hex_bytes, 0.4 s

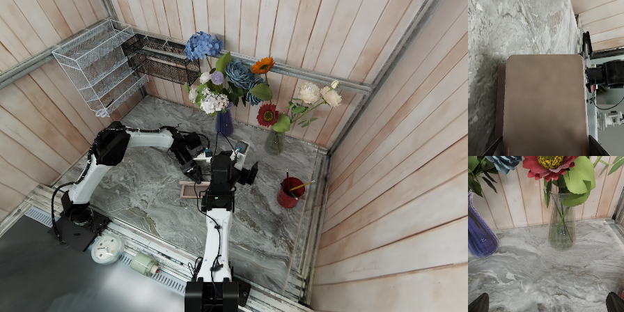R 40 618 428, 44 33 84, 88 6 -48, 94. L -144 809 439, 55 37 -75, -3 -89 -46, 64. Camera 860, 1 82 58, 100 -1 0

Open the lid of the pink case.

8008008008008008000008057F87F38148118176E8
